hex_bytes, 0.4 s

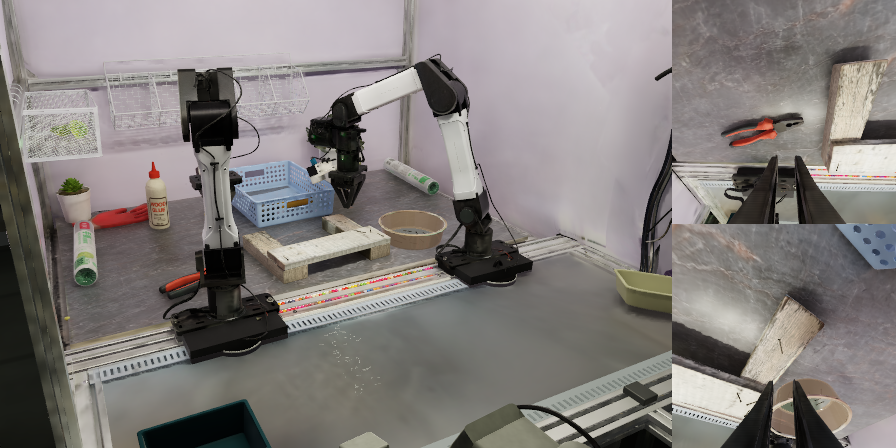R 32 493 1369, 1 100 0, 46 -1 89, 21. L -264 453 1174, -1 100 -1, 88 1 47, 20. Camera 587, 0 38 93, 100 0 0

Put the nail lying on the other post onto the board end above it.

8407F18F98098006E6C988D374F7BB8037F8811C99
